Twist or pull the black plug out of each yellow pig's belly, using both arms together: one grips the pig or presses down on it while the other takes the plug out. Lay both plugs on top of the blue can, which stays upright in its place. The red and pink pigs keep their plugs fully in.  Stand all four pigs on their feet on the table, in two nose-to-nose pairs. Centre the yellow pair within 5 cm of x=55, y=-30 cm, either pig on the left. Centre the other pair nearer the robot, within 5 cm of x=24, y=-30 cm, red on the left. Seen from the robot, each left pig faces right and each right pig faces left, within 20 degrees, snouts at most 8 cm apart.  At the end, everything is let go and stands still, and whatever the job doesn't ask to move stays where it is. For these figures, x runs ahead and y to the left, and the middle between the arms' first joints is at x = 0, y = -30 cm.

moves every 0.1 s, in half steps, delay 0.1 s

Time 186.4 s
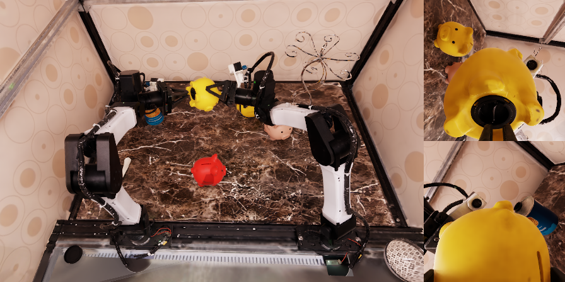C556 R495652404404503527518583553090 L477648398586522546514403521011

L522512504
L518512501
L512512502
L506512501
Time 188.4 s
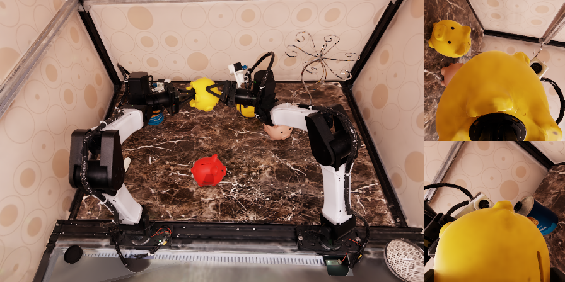C556 R495652404404504527518583553090 L483650400586521546513403521011

L507500503
L508500502
L506500501
L506500499
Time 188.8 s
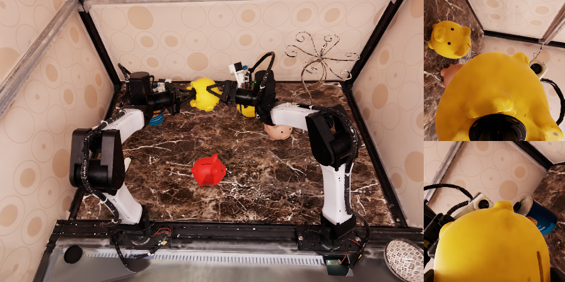C556 R495652405404504528518583553090 L483651400586521546512403520011

L506500499
L506500499498502500490
L504500499498502500490
hold
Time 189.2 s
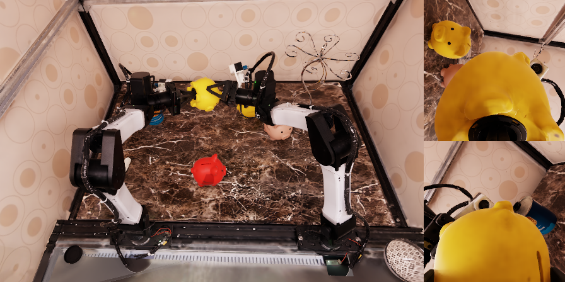C556 R496652405404504528519583552090 L484651400586521546513403521001

R500496500
R500496500
R500496500
R500496500 L497496495
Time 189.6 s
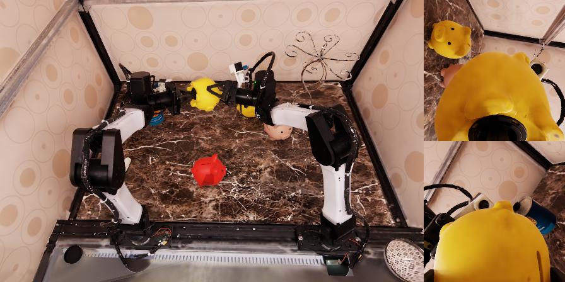C556 R496652405404504528519583552090 L484651401586521546513403521000

R500496500 L491496492
R500496500 L482494488
L471492482
L470490478
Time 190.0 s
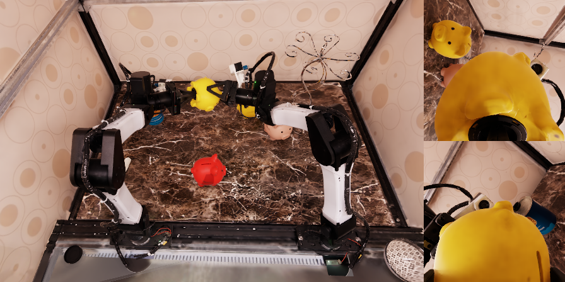C556 R496652405404504528518583552090 L484651400586521545512403521000

R500496502 L466488477
R502496502 L465486479
R505498505 L467488481
R507500507 L465488483506496503500
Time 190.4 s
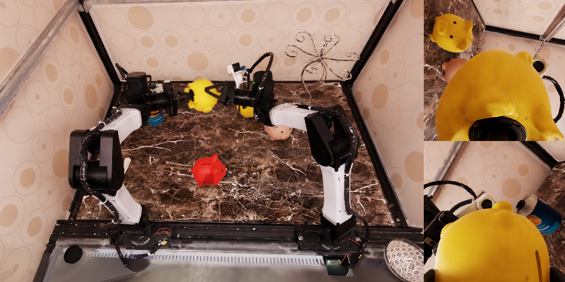C556 R494652403403503526517583554089 L481651398588521543512403523000

R509504508 L465486483506496501500
R509506508496502497460 L465484481508498502500
R508508510496504497460 L471482484508498502500
R501512504494500497460 L483478484510500502500
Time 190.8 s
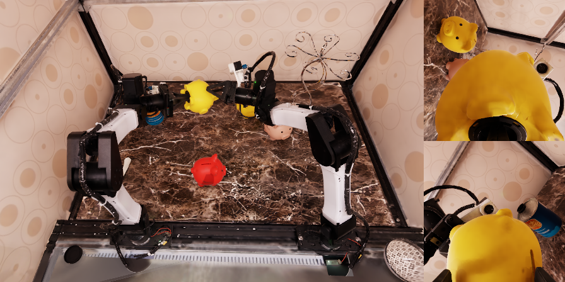C556 R496650405404501528517582555057 L477652398587523544512404526000

R487514491494496497460 L493476482512502500500
R484512487494494497463 L495472485514502501500
R486510489496494497483 L495472485515502499500
R489508492 L495472485515502499500
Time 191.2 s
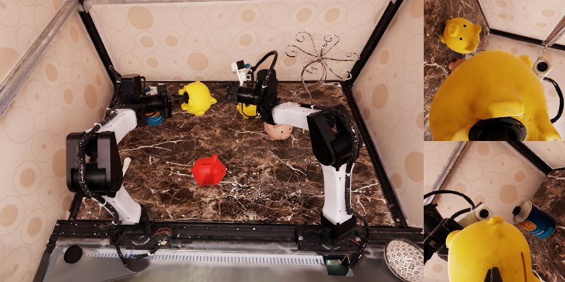C556 R496651405404503529518583553000 L477652397586524545513404527000

R494504497 L494474489512502500500
R498504500 L494480497510502500500
R498506500 L496490501506500499500
R498506500 L497496504
